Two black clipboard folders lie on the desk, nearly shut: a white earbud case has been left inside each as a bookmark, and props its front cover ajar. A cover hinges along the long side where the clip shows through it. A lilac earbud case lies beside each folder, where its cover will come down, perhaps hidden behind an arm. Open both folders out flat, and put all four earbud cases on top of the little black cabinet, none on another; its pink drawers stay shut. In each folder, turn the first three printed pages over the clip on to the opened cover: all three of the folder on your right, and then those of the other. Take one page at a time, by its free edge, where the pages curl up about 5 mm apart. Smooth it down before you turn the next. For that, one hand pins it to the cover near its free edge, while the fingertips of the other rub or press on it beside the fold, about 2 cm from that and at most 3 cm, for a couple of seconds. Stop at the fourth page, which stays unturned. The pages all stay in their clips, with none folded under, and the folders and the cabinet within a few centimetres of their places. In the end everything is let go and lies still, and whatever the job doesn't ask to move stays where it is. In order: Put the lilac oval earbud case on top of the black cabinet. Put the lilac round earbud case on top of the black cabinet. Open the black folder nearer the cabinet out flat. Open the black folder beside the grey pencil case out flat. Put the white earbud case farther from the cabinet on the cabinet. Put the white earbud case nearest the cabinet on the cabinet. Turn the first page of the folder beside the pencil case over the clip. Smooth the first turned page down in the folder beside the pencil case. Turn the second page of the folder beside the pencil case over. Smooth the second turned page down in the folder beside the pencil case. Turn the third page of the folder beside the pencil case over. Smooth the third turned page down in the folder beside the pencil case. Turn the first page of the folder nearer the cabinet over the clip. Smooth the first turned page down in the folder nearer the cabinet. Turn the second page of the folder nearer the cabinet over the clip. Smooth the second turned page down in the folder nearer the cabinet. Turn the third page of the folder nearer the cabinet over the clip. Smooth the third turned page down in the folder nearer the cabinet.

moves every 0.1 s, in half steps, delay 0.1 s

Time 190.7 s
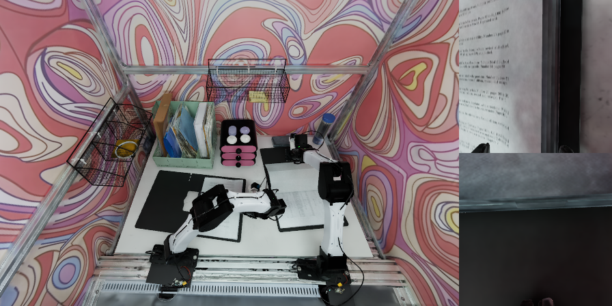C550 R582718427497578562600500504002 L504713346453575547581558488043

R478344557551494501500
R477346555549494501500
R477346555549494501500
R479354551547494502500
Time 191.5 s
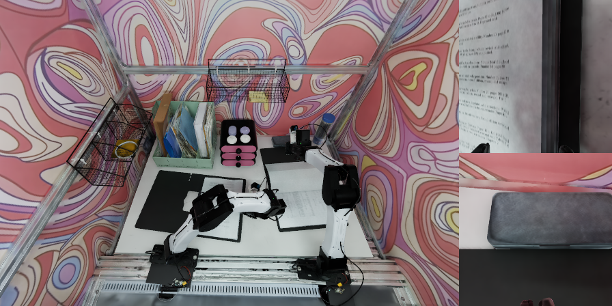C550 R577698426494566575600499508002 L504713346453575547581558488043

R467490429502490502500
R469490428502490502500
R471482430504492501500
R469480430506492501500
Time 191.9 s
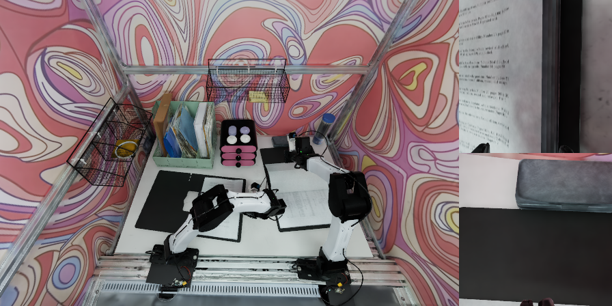C550 R573699413491569572599499512002 L504713346453575547581558488043

R469482428504492501500
R471486430504492501500
R475488438502494502500
R478492447502494502500
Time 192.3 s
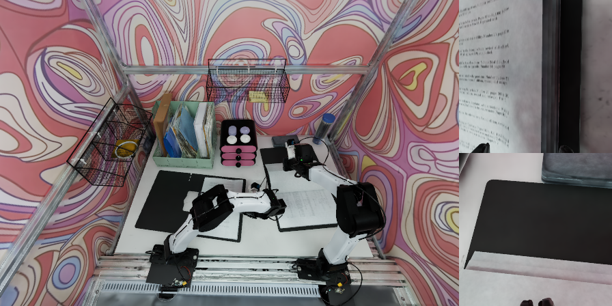C550 R567697400488569571598500518002 L504713346453575547581558488043

R482496456
R490502465
R493504473500500502500
R494502479500500500500
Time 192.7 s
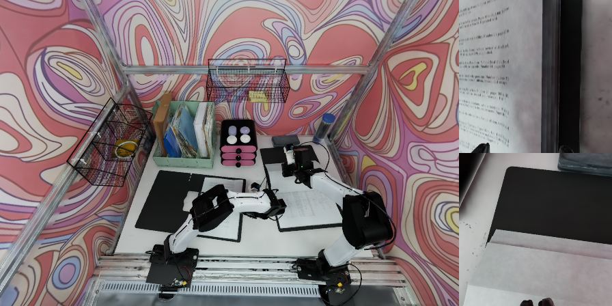C550 R564696392485569571598500521002 L504713346453575547581558488043

R495500481
R495502481
R497504482498502500500
R499506482
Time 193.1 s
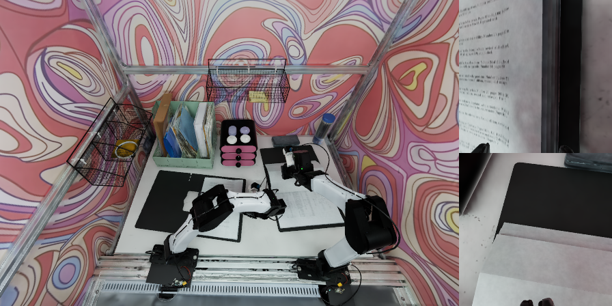C550 R562695388484569570597499523002 L504713346453575547581558488043

R499506482
R501506486
R503506491
R504506497
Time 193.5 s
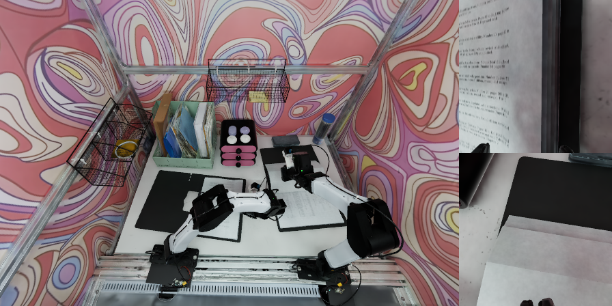C550 R562695386484570570597499524002 L504713346453575547581558488043

R504506499
R504506499
R504506499
R502504502
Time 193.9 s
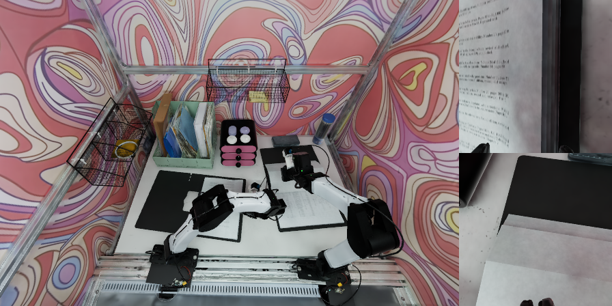C550 R562695386484570569597499523002 L504713346453575547581558488043

hold
R501496506
R499496504
R499498504
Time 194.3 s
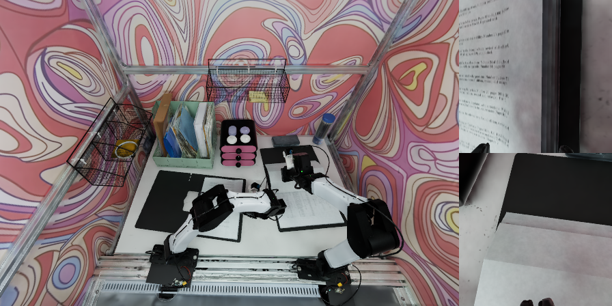C550 R562696386485570570598500522002 L504713346453575547581558488043

hold
hold
hold
hold
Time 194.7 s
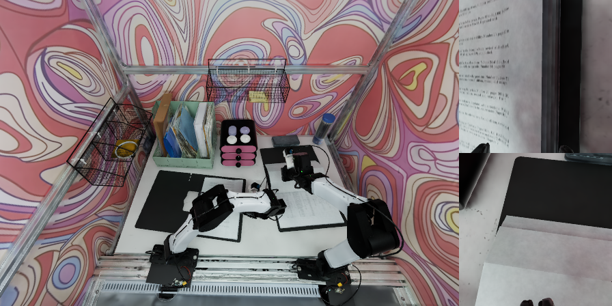C550 R562695386485570570598500521002 L504713346453575547581558488043

hold
L494500509500498500500
L489500516500494500500
L483500521500492500500
L480500524500490500500
L480500524500490500500
L482500524500490500500
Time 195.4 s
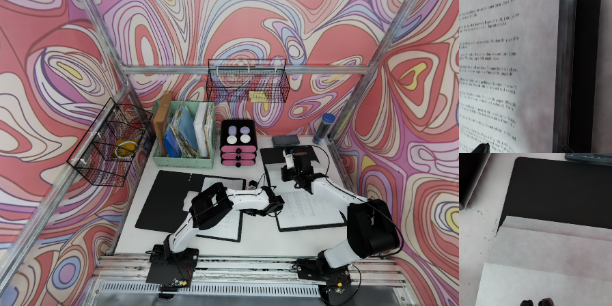C550 R562695386485570570598500522002 L502713349451575545581558491043

L485496527500496500500
L486492533500502500500
L488490537500508500500
L492488536502510500500
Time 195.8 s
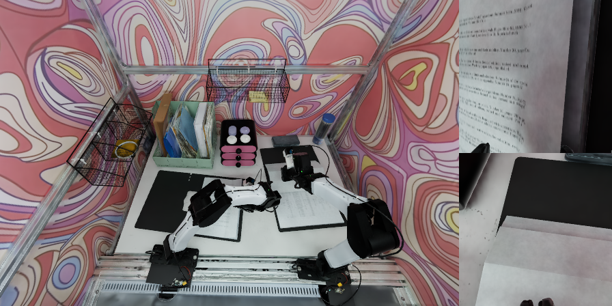C550 R562695386485570570598500522002 L499713353449575542581558493043

L494486534504512497500
L496484525506510499500
L496480525506510497500
L497476527508510497500
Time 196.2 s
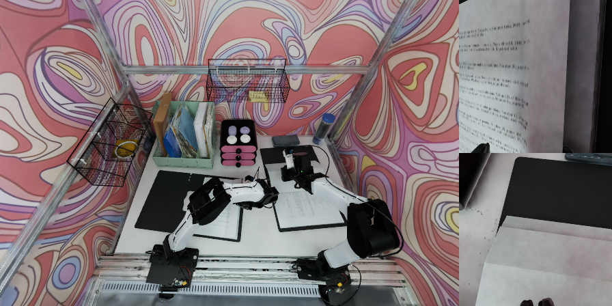C550 R562695386485570570598500522002 L498714356450575542580559490043

L495474529507508495500
L493472530507508495500
L496472525507508495500
L498474521508506497500
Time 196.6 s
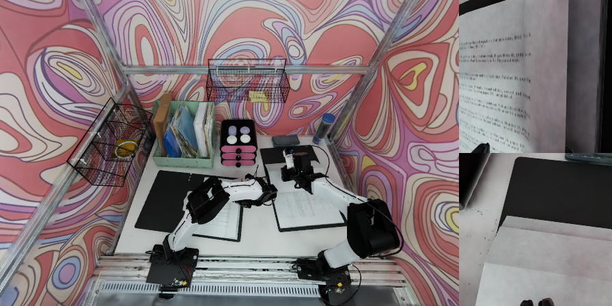C550 R562695386485570570598500522002 L498713358451576543580559487043

L500478514508506497500
L500478512508504497500
L500478512508504497500
L500478512508504497500
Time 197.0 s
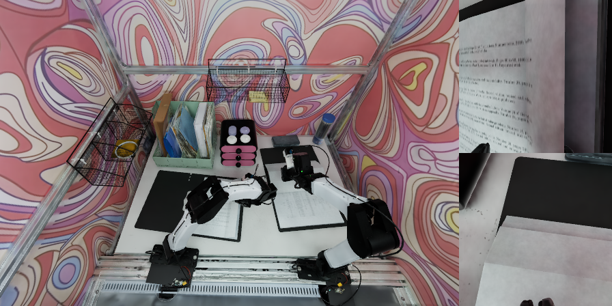C550 R562695386485570570598500522002 L498713359451576544580559486043

L500480510507502495500
L499486508506502497500
L499494504
hold
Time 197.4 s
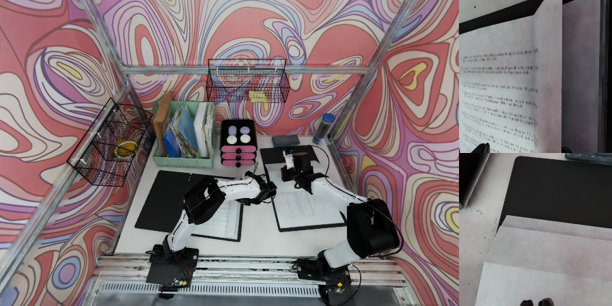C550 R562696386485570570598500522002 L498710360454575547581558487043

L498504498
hold
hold
hold
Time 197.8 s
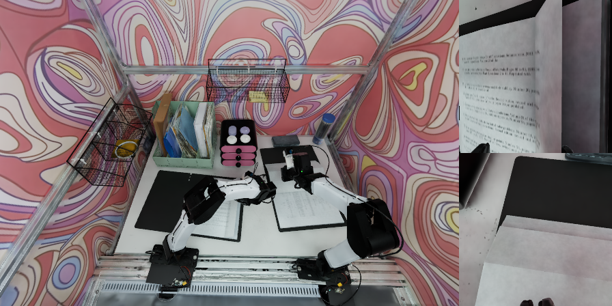C550 R562696386485570570598500522002 L498710360454575547580558487043

hold
L502502500500498500462
L504502499500498500462
L504504499500498500481
L506504499
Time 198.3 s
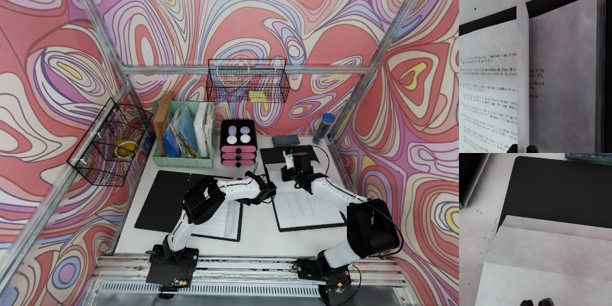C550 R562696386485570570598500522002 L498710360454575547581558487002

L508498499
L510494498499498504500
L511476496499498506500
L513462494499498508500
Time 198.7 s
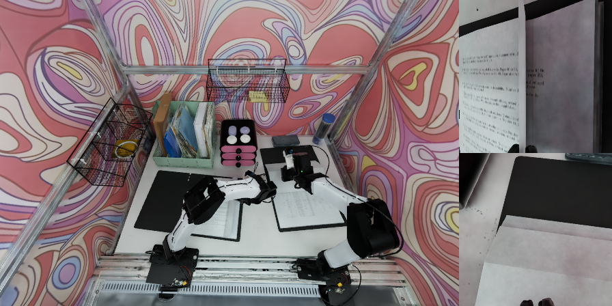C550 R562696386485570570598500522002 L498709361454575547581558488002

R478502490500492502500 L497452494498498500500
R456504479500486502500 L483446495497500494500
R432506470502480502500 L471444495496500491500
R419500468505476503500 L462434495494502487500
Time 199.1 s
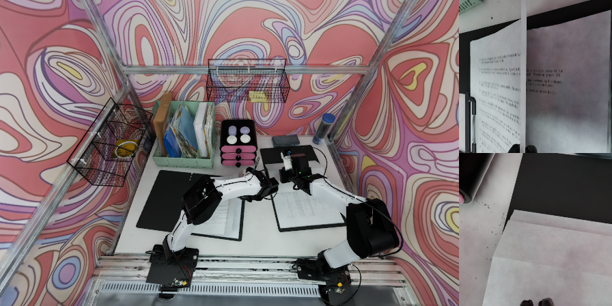C550 R559698384482571568597500525002 L498702361455575548582556489002

R418490472509476504500 L461440497492500487500
R420484476511478506500 L455452496490502488500
R418482474511478506500 L451460497489502486500
R418480474511478506500 L447464497489502484500
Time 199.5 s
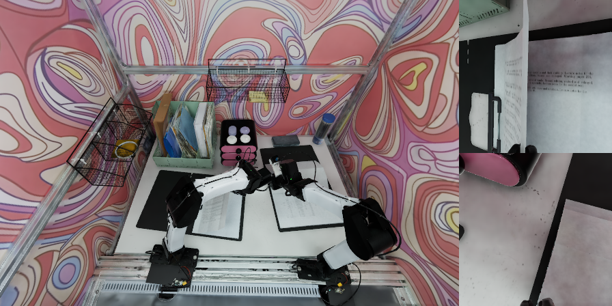C550 R543701377472571564592500540002 L490690362461579548586549489001

R416482474509476506500 L441468500490502479500
R418484474509478506500 L440474503490504475500
R420490474507478507500 L440478503489504473500
R418496472507476507500 L440486505488506470500
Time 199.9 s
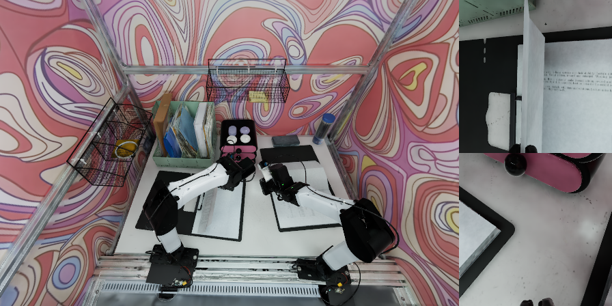C550 R531700372463569562586500551002 L478684363467582546590542490001

R418500472505476505500 L440494507490508465500
R416498472505476505500 L442500506489510463500
R414496473505476507500 L447506510489512461500
R411488477508476509500 L453512512491514459500
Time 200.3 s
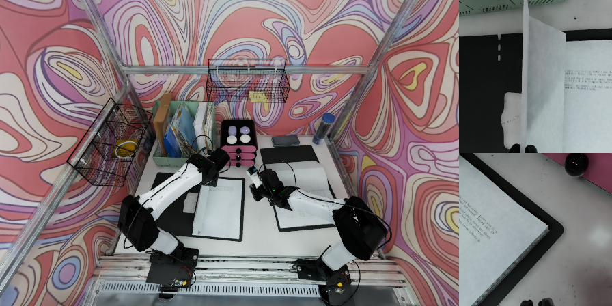C550 R517703364455570556578500563002 L461681364479588542596526492001

R407480482510476510500 L458516516493514459500
R404474485510476510500 L472516515495516460500
R401472483510474510500 L489514516498518464500
R403476481510474510500 L497510517500518467500
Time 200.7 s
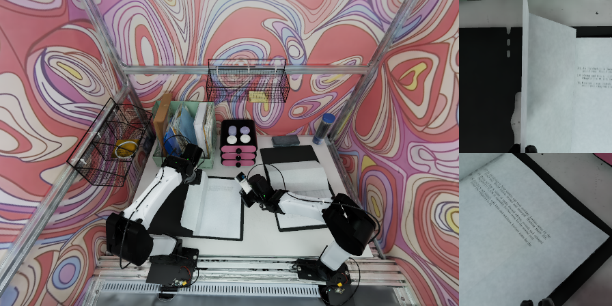C550 R504705359447569550569501572002 L449683365493592538599511493001

R407478478510474510500 L511506516502516475500
R415480481508478509500 L523500514503516481500
R424478485508480509500 L529496515505514485500
R435476491508484509500 L529496515506512487500
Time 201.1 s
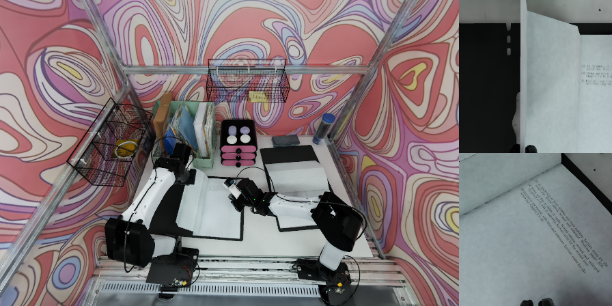C550 R493706354441568544561501579002 L446685365498593536599505491001

R449476497508486509500 L527496513506510489500
R455478498508488509500 L525496514506510489500
R459478499505490507500 L521494513504508491500
R461476499505490507500 L514494512505506493500
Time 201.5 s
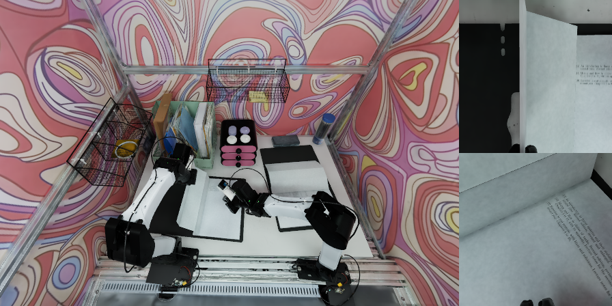C550 R486706352438567541555500583002 L449685365504593537599501488001

R463476498505490507500 L508494511
R467478500505492507500 L504496509
R469482499505492507500 L501498506
R467482500505492507500 L499498504
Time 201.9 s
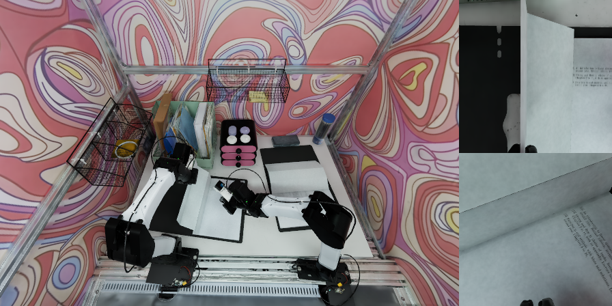C550 R483706351436566540553500585002 L450684366506592538599499485001

R472478501505492507500
R474476505505494507500
R479474506505496507500
R481476507505496507500
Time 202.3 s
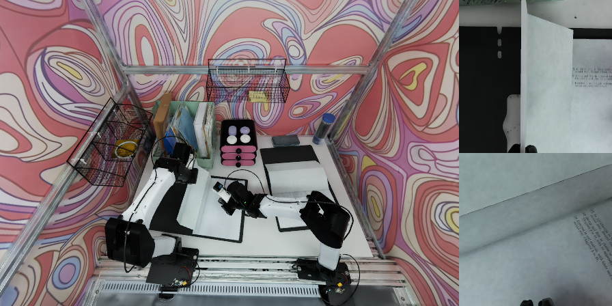C550 R482706350436566539552500586002 L450684366507592538599499485001

R483478507505496507500
R483478507505498507500
R487480506503498506500
R491486504
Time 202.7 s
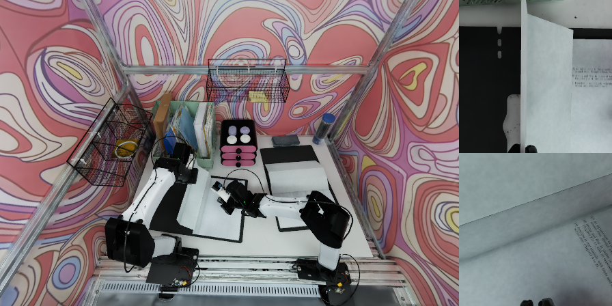C550 R480704351434564539551500586002 L450684366507592538599499485001

R496494501
hold
hold
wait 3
L482512501500500500540
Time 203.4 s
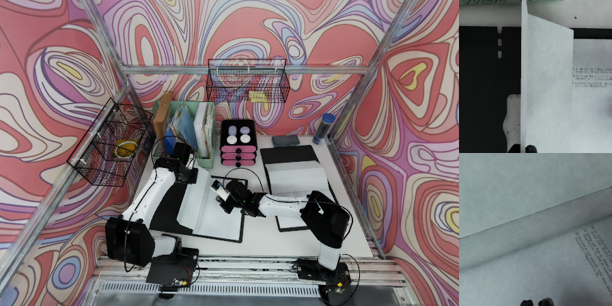C550 R479703351433563539550500586002 L450684367507592538599499485001

L462524505500500500540
L441540509500500498525
L432556504
L440558503495508497500
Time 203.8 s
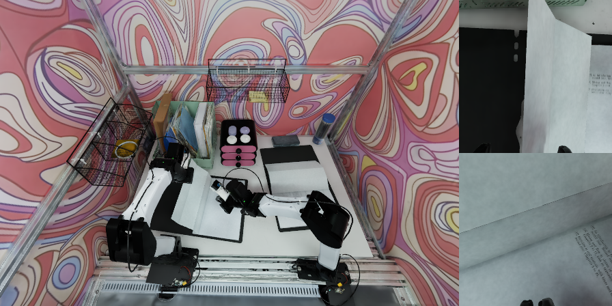C550 R479703351433563539550500586002 L441687369505592540599499490043

L442558506497510496500
L443558510499512496500
L445558508499512496500
L446562508500512502500
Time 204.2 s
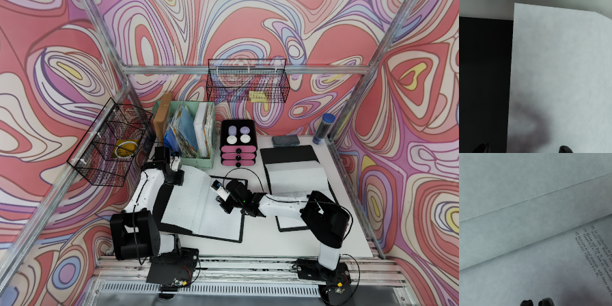C550 R479703351433563539550500586002 L429695370505592538600498490043

L450566507502512510500
L466556502502512510500
L472560501502510514500
L470566503505506519500
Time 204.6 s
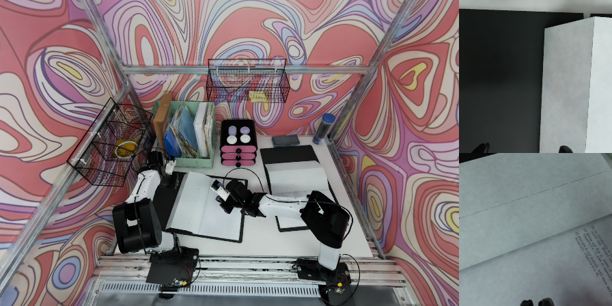C550 R479703351433563539550500586002 L423702371503592538599502487043

R478506504 L486578499503504516500
R457510508 L499580494502502512500
R429512513 L504560499503502508500
R415508513 L504544501
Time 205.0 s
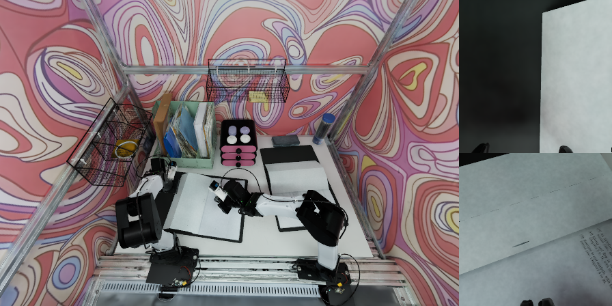C550 R474706351433564537549500587002 L421715371498592538599508485043

R417502515 L501532504
R433512514500506502500 L502534498
R454522514500508500500 L503536491
R466528512500508500500 L504536487
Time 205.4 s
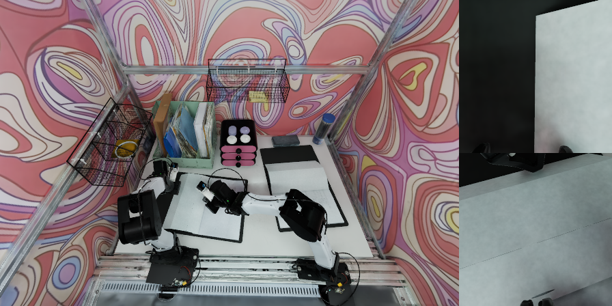C550 R462709352432563537548500588002 L420717373497591542598510485043

R476520512500508500500 L505532485
R483514509500506502500 L507526482494500499500
R490506510503506506500 L507520484
R492506510503504506500 L507518484
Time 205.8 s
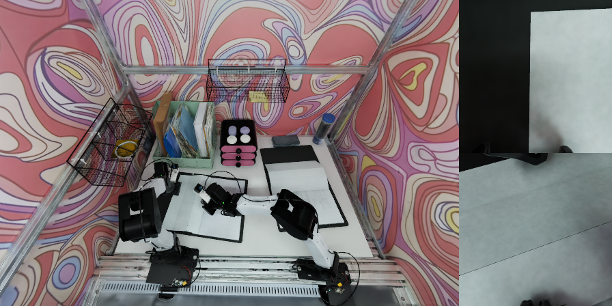C550 R460714353434565537548500587002 L420719373497591542598510485043

R491508508503504506500 L505518483
R495510507 L505516483
R497512505 L505516483
R499514504 L505514485
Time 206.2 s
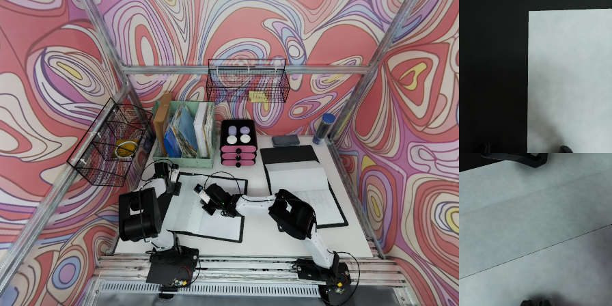C550 R459715353433564537549500587002 L421720373497591542598511485043

R499518504 L503512485
R500518502 L503512483494500499500
R502516502 L505514483494500499500
R504516501 L505514483491500497500
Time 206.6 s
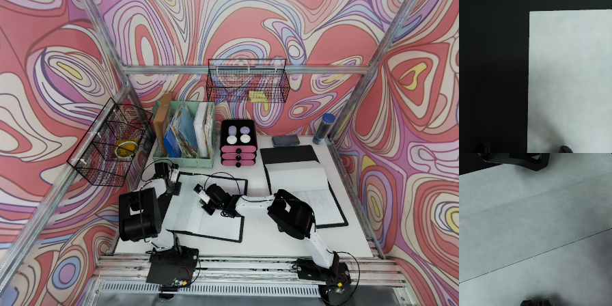C550 R458715354432562538549500587002 L421720374496590543598511485043

R504518499 L505514481491500497500
R504516499 L505514481491500497500
R504516499 L505514481491500497500
R506516499 L505514481491500497500
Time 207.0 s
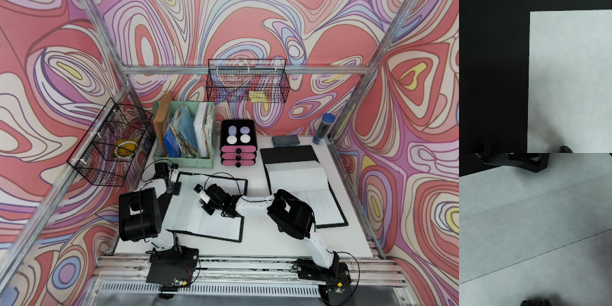C550 R458715354432562539549500587001 L421720374496590543598511486043

R506516499 L505512481491500497500
R506516499 L505514481491500497500
R506516497 L505512481491500497500
R506516497 L507514481491502497500
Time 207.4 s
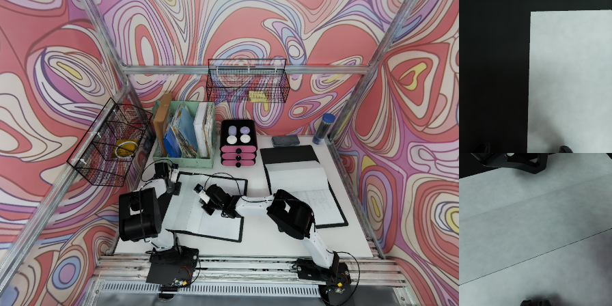C550 R458715354431561540550500587001 L420720374496590544598512486043

R508516497497500494500 L507512481491502497500
R508516497 L507512481491502497500
R508516497497500494500 L507514481491502497500
R508516497497500494500 L507512481491502497500
R508516497497500494500 L507512481491502497500
R508516497497500494500 L507512481491502497500
R508516497497500494500 L507512481491502497500
R508516497497500494500 L507512481491502497500
R508516497497500494500 L506514479491502497500
R508516497497500494500 L507512481491502497500
R508516497497500494500 L507512481491502497500
R508516497497500494500 L507512481489502498500
R508516497497500494500 L507512481489502498500
R508516497497500494500 L505512481491502497500
R508516497497500494500 L505512483491502497500
R508516497497500494500 L505512483491502497500
R508516497497500494500 L505512483491502497500
R508516497497500494500 L505512483491502497500
R508516497497500494500 L505512483491502497500
R508516497497500494500 L505512481491502497500
R500500500497500494500 L505512481491502497500
R494482503497500494500 L507512481491502497500
R503454506497502494500 L501504492491502497500
R512426508 L496494501491502497500
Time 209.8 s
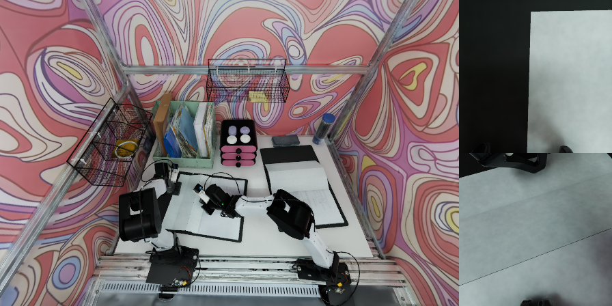C550 R458715354433563539550500586001 L420720374496590544598512486043

R514412510500504500500 L493490505491502497500
R540408517500510502500 L494472509493502497500
R558402526503514508500 L494454511
R573400536506518511500 L491436516
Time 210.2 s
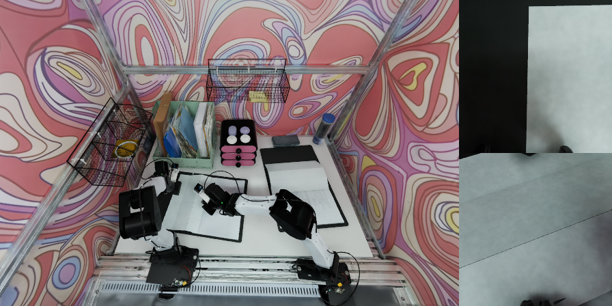C550 R462715353438569538552500586001 L421719373497592539598510485043

R585408544506522511500 L504418520507502503500
R583414544506522513500 L519406515511502504500
R580418540506522513500 L532400507511500506500
R578418539508520513500 L551416501512500510500
